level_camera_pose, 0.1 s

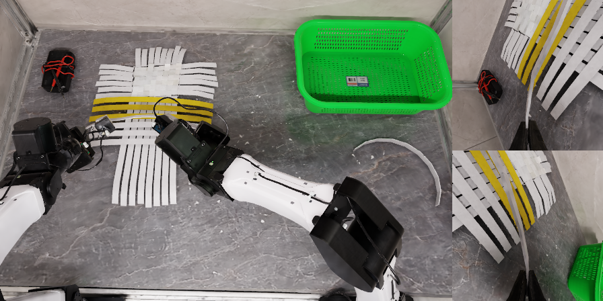R -40 755 373, -2 65 76, 52 -64 57, 1. L -323 758 379, 5 63 77, 48 66 -57, 1. Camera 859, 1 92 40, 100 -1 0
R490689343498565576552436557001 L419690345505563577548566443001

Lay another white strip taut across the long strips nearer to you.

R488690344498564577551434556000 L419690344505564577549565442000
